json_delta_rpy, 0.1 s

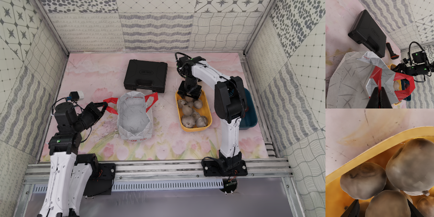R 351 -161 67, -5 -5 -100, -41 -91 7, 59. L 229 229 218, 80 -48 -37, 4 -57 82, 4. Camera -188 4 925, 49 -3 -87, -3 -100 1

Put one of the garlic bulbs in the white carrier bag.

{"right": {"position": {"x": -0.1, "y": -0.4, "z": -0.1}, "grip": 0.54}, "left": {"grip": 0.00}}
